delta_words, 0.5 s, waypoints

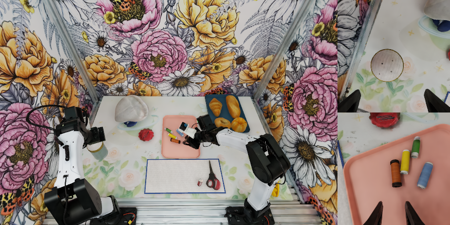R 89 820 487, -62 74 26, 41 2 91, 33. L -369 691 415, -14 92 38, 94 0 34, 92. Camera 886, -1 76 65, 100 1 0

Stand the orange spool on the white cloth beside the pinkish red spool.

R left 4 up 3 away 8 tipaway 2 ccw 1 tipleft 2 open 1 L right 0 open 1
